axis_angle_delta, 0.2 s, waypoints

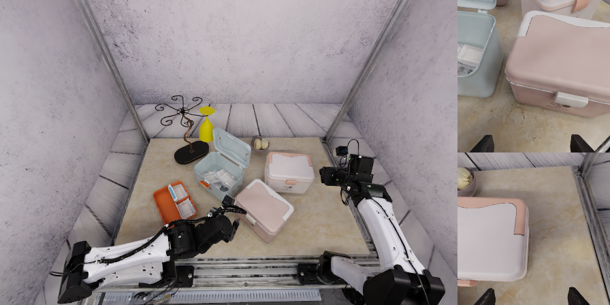R 329 -352 245, 76 -5 -65, -7 -100 0, 61. L 164 61 197, 65 -48 -59, -56 -83 5, 61. Camera -121 75 900, 65 -2 -76, -2 -100 1

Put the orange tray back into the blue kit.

right position: 0.0 0.0 0.0; rotation: -0.22 0.98 0.01 0.3; gripper: 6.2
left position: 2.7 5.8 -3.1; rotation: 0.19 0.18 0.97 15.2; gripper: 6.0
